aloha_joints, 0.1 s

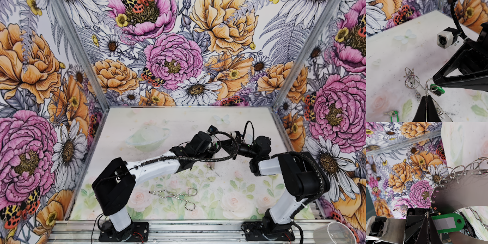R joints 6 100 31 70 -65 106, 333 -117 175, 32 95 0, -24 8 -97, 1. L joints -53 98 67 -3 -9 -8, 321 -75 176, 63 -55 -55, -65 -76 2, 2. Camera -138 58 886, 65 0 -76, 0 -100 0
[-0.920, 1.707, 1.174, -0.054, -0.159, -0.138, 0.02, 0.097, 1.741, 0.535, 1.218, -1.140, 1.855, 0.01]

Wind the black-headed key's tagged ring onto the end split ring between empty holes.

[-0.928, 1.666, 1.108, 0.117, -0.207, -0.103, 0.00, 0.095, 1.671, 0.557, 1.163, -1.116, 1.886, 0.00]
